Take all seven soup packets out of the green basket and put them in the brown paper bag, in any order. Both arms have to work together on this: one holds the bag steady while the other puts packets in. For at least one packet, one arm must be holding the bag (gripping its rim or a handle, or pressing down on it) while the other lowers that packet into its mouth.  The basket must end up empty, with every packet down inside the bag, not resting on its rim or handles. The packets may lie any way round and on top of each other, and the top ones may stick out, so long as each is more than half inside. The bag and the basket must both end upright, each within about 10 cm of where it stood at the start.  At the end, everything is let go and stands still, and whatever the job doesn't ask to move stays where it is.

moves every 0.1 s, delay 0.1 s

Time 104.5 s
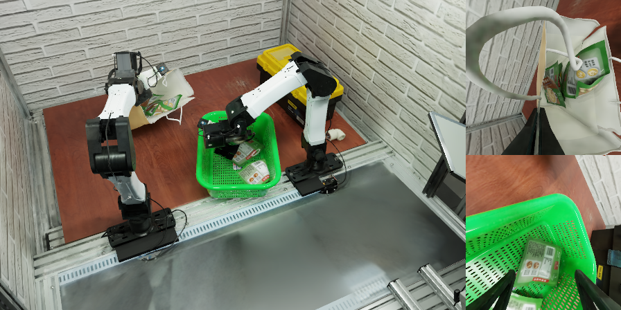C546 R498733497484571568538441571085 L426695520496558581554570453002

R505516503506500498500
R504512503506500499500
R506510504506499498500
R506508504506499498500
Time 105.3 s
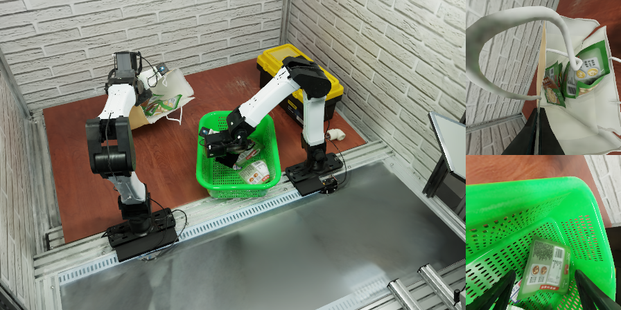C546 R498741497483571568540442571085 L426695520496558581554570453002

R508502504506499496500
R508500505506499496500
R509500505506499496500
R509500505506499495500
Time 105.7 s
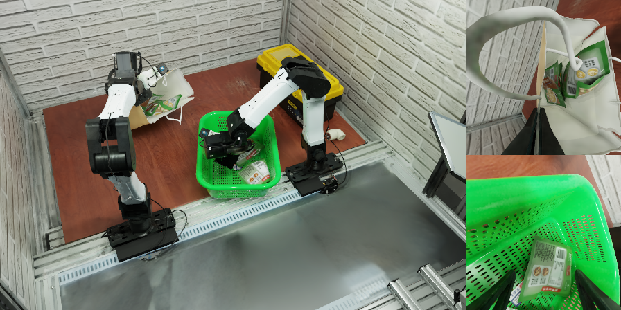C546 R498742497483571568540442571085 L426695520496558581554570453002

R510500505506499495500
R508499504505499496500
R507499503504500497500
R505499502503500497500
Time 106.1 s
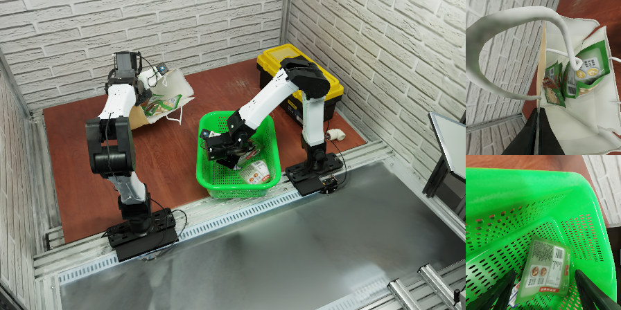C546 R499742498484569570539439569085 L426695520496558581554570453002

R503500501
hold
hold
hold
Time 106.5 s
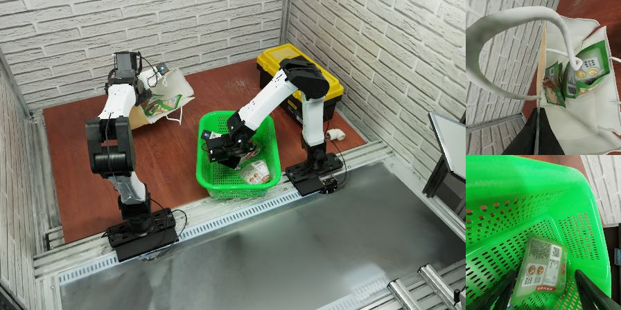C546 R500742498485568572537436567085 L426695520496558581554570453002

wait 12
R500502500
R501505500499500501500
R502506500
R503509501
R505511501499499501500
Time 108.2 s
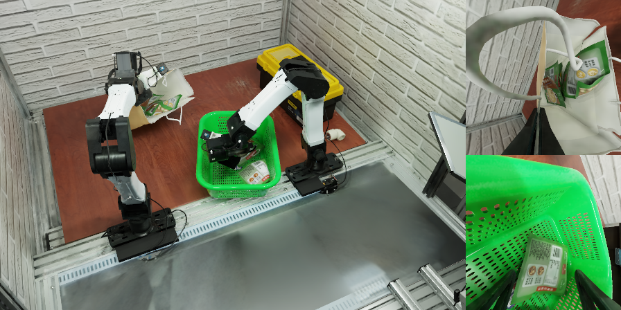C546 R500743498485568572538437568085 L426695520496558581554570453002

R506511501
R505511501
R503511500
R502510500
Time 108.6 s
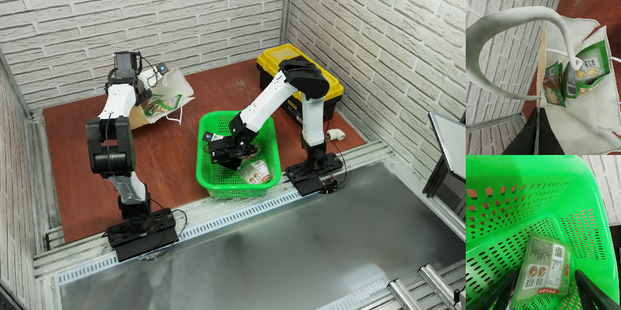C546 R501745498484568572539437568085 L426695520496558581554570453002

R503512500
R504513501
R504512501
R504512501
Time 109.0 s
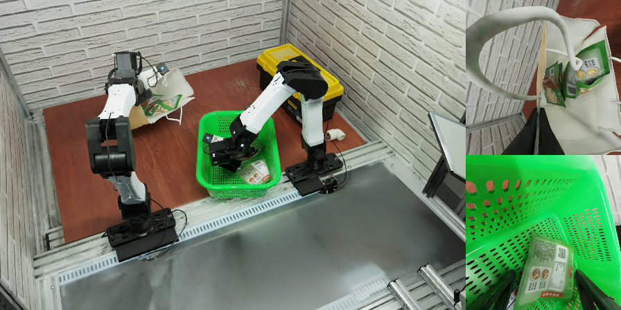C546 R501747498483568572539438568085 L426695520496558581554570453002

R503513500
R504514500
R500500500500500500500
R500500500500500500500
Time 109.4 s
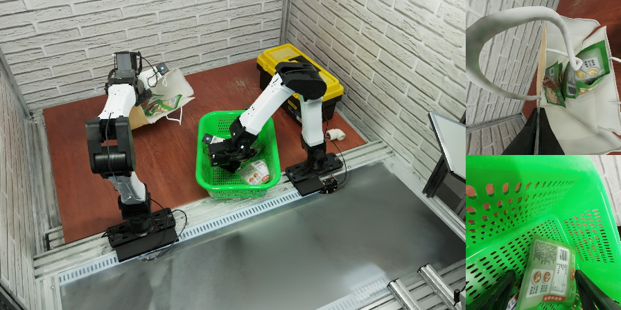C546 R500748498482566573540438567085 L426695520496558581554570453002

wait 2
R502501504
R505501508
R508501512
R511501515
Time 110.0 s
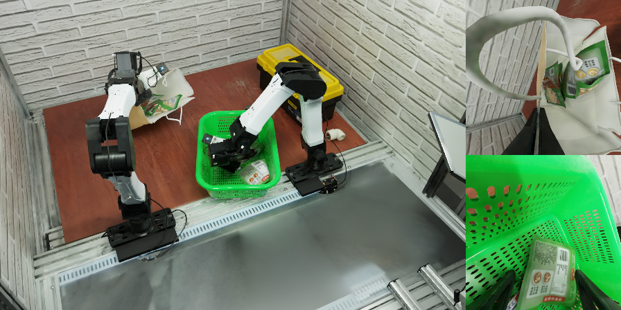C546 R499748499481566573541438567085 L426695520496558581554570453002

R511498516
R510495514
R506493509499499499460
R504491506499499499460
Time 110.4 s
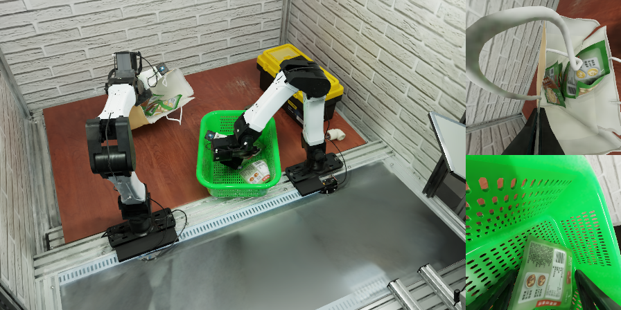C546 R501747502481566573541438567076 L426695520496558581554570453002

R504489504500500499460
R505488503500500498460
R503484503500500499462
R501480503499500501483
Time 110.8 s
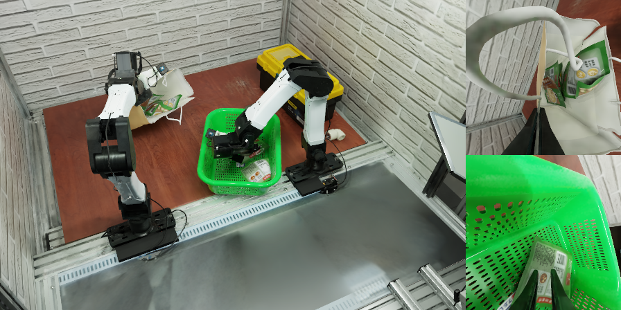C546 R502745503482566573539437567008 L426695520496558581554570453002

R501477504
R502475505
R503470506
R505466508
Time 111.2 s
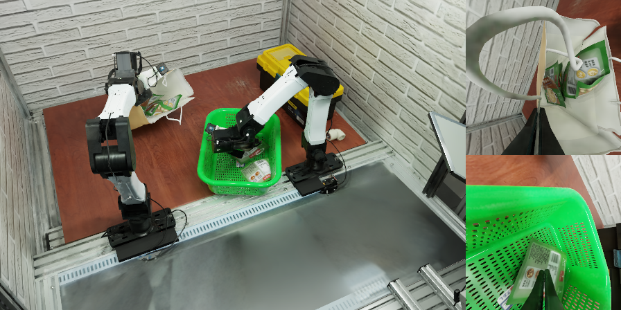C546 R502739503481566572540438567000 L426695520496558581554570453002

R505473508
R505484506
R506494504
R505497504
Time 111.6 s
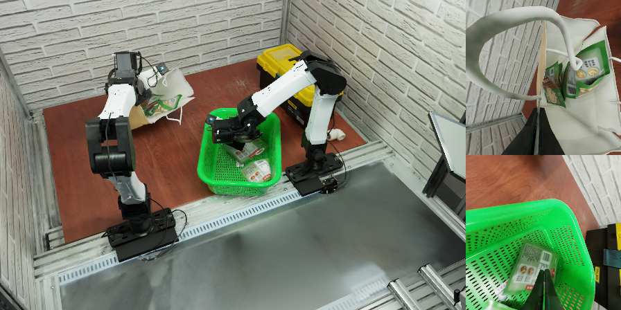C546 R502732504481566572541438567000 L426695520496558581554570453002

R503497503
R502497503
R501497502
R500498501
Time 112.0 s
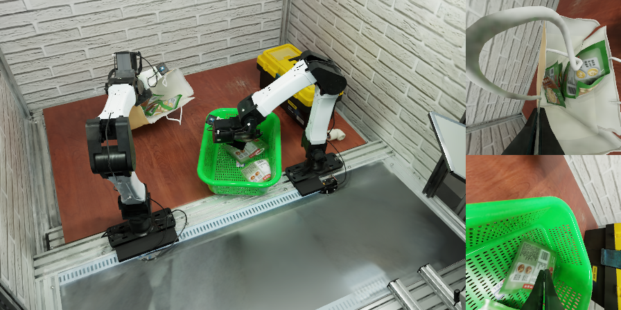C546 R503732505482566573540437567000 L426695520496558581554570453002

hold
hold
hold
R489503504500493500500
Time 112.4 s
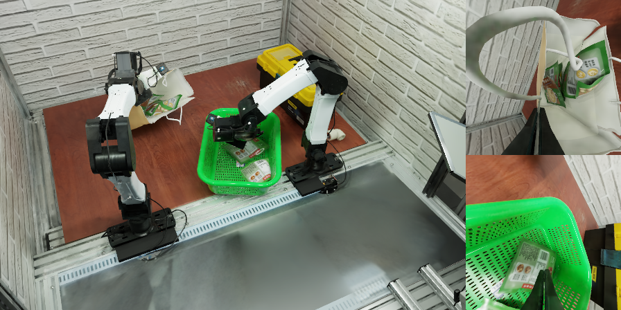C546 R503732505481567572540438567000 L426695520496558581554570453002

R478506508500486500500
R469509510500479501500
R464511509500475500500
R459510507500472501500
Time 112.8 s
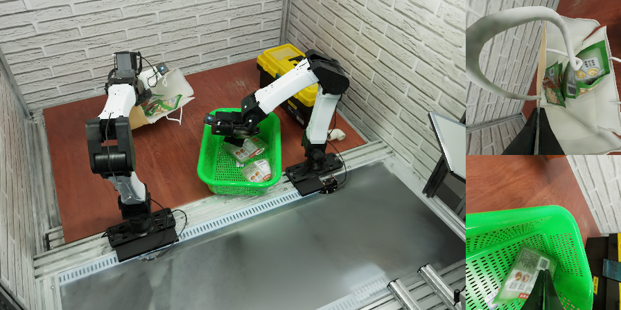C546 R499733508475567569532438572000 L426695520496558581554570453002

R455508507500471502500
R456507504501475503500
R457505502501479503500
R461506499501485503500
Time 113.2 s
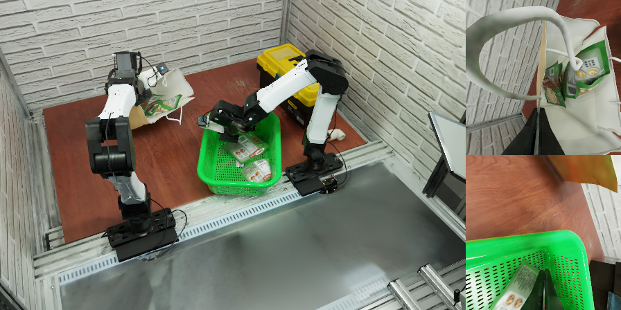C546 R490736512461568562515438577000 L426695520496558581554570453002

R464506499500490502500
R463501500500495503500
R463498501500497504500
R472498500500498505500
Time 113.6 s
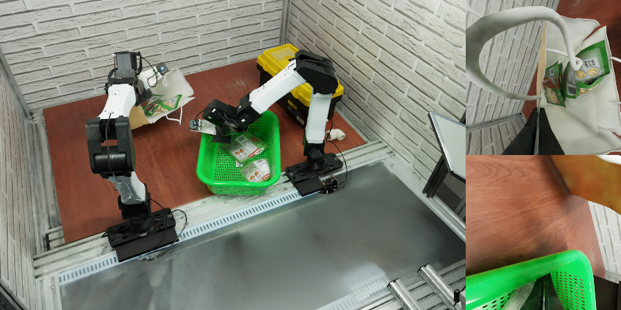C546 R482738512456569558506438578000 L426695520496558581554570453002

R481500500499499504500
R500497495499499504500
R513494490499499504500
R523492486499503503540
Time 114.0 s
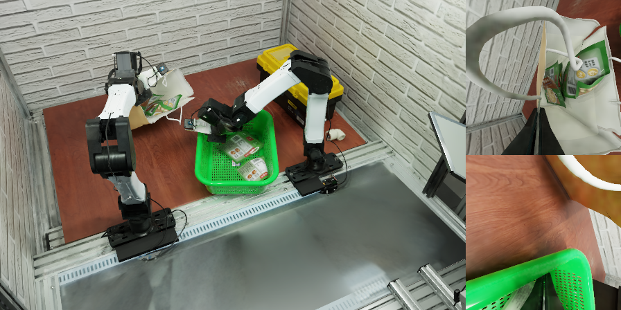C546 R479737513455568558506437578000 L426695520496558581554570453002

R528491483499508502540
R526495481500515501540
R528500483500521498540
R528499486501526498540
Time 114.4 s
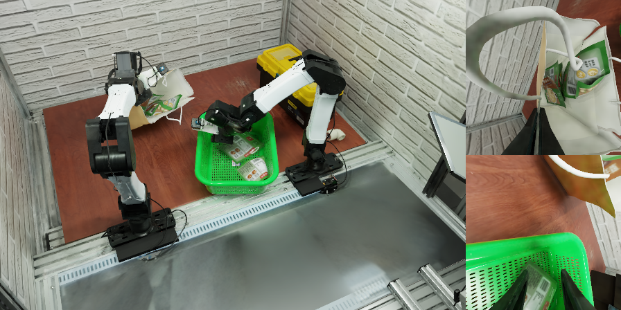C546 R486734507458568560511439578055 L426695520496558581554570453002

R526496489501528499521
R522501494502522499505
R525505496503522498500
R524506496503523497500
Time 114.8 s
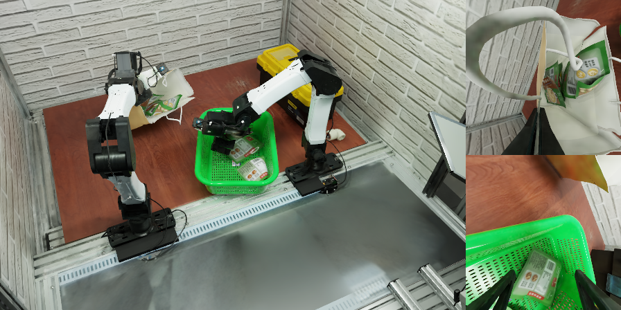C546 R491732503472570566526440575085 L426695520496558581554570453002

R517504495503518498500
R512507497503512499500
R511509500504507500500
R507512500504504500500
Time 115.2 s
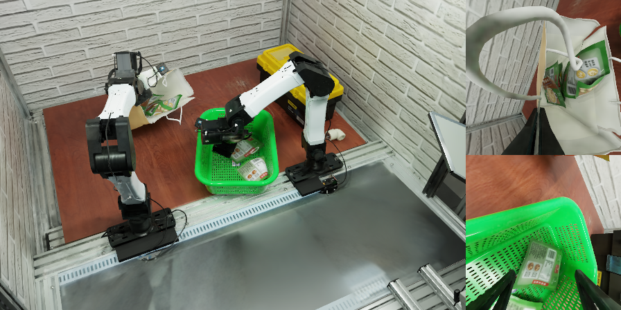C546 R495733501483570569537439571085 L426695520496558581554570453002

R506514499504502499500
R506516499504501498500
R504516499504501499500
R503515499504501499500
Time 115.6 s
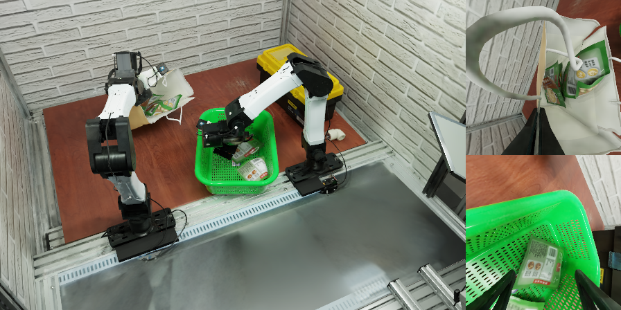C546 R497735501485570570538439570085 L426695520496558581554570453002

R502512499504501500500
R502509500504500500500
R502507500504500499500
R503506500504500499500
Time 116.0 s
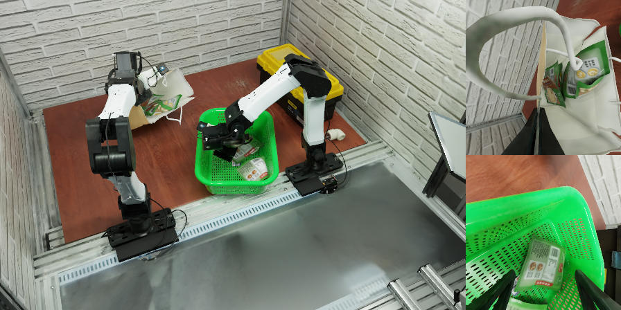C546 R497737501485570570539439569085 L426695520496558581554570453002

R502505500504500499500
R502505500504500499500
R503505500503500499500
R502504501
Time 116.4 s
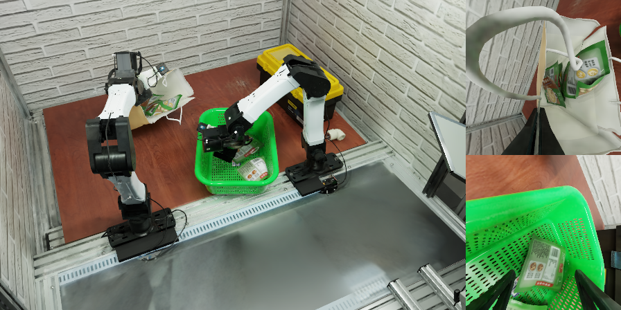C546 R497738500485569571538438568085 L426695520496558581554570453002

hold
hold
hold
hold
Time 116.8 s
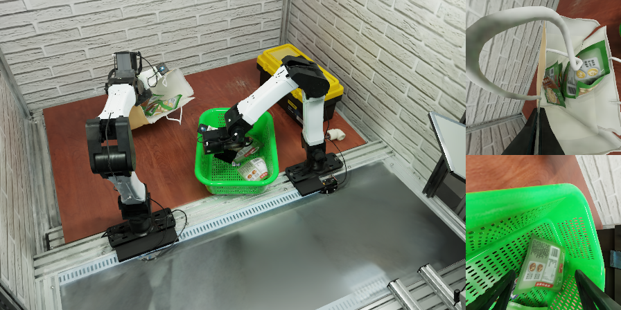C546 R497739501486568572539437567085 L426695520496558581554570453002

hold
R502503501
R503505501
R504506502
R503506502
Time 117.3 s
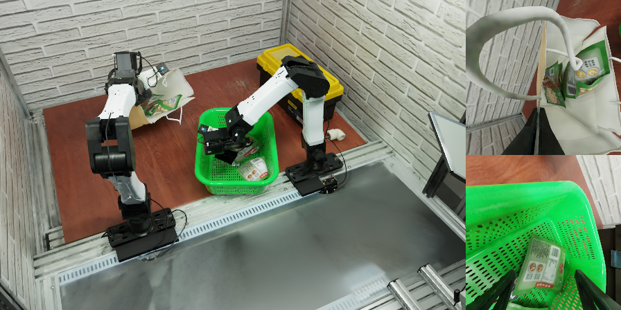C546 R498740501486568572538437567085 L426695520496558581554570453002

R503507502500501500500
R502506503
R502506503
R503507504
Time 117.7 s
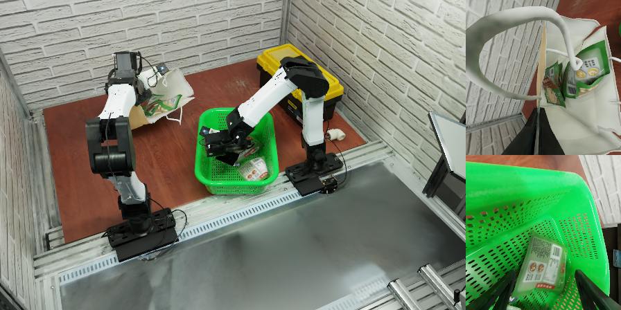C546 R499742501486568572538436567085 L426695520496558581554570453002

R503506504500502501500
R503507504
R502507504
R502507505
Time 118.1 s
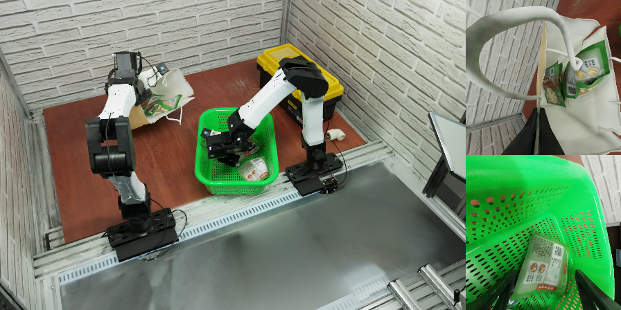C546 R500744501486568572539436567085 L426695520496558581554570453002

R502507504
R500508504
R500507503
R500508503
